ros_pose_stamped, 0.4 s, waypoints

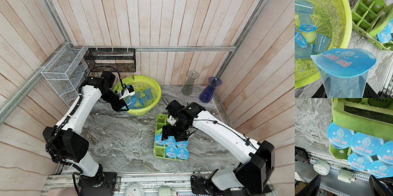R 186 -80 167, -18 28 -94, 7 -95 -30, 78. L 336 178 239, 13 -47 -87, -85 -50 14, 45. Camera -51 28 799, 63 4 -77, 6 -100 0
right_pose: {position: {x: 0.1862, y: -0.0796, z: 0.1675}, orientation: {x: -0.985, y: -0.050, z: 0.083, w: 0.146}}
right_gripper: {position: 0.0784}
left_pose: {position: {x: 0.3365, y: 0.1785, z: 0.2393}, orientation: {x: 0.849, y: -0.463, z: 0.178, w: 0.182}}
left_gripper: {position: 0.0454}

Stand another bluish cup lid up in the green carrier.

right_pose: {position: {x: 0.2006, y: -0.0713, z: 0.1922}, orientation: {x: -0.967, y: 0.093, z: 0.143, w: 0.189}}
right_gripper: {position: 0.0786}
left_pose: {position: {x: 0.2806, y: 0.1316, z: 0.2131}, orientation: {x: 0.782, y: -0.533, z: 0.274, w: 0.171}}
left_gripper: {position: 0.0001}
